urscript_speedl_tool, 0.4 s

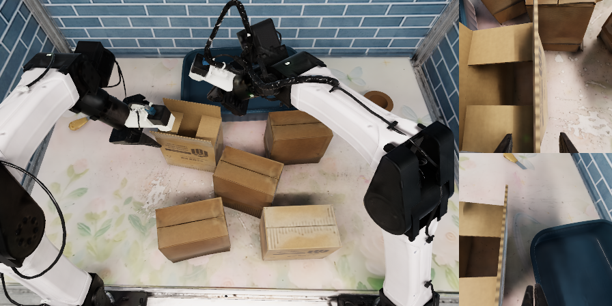R -50 536 444, -71 65 29, 21 -19 96, 0. L -174 556 351, 59 81 3, -21 18 -96, 39. Camera 715, -2 88 48, 100 2 0

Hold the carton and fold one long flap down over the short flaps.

speedl(in_tool([-0.002, -0.004, -0.001, 0.03, -0.01, 0.02]), a=5) # right
rq_move(255) # right
speedl(in_tool([0.003, 0.002, 0.003, -0.01, 0.00, 0.01]), a=5) # left
rq_move(148) # left
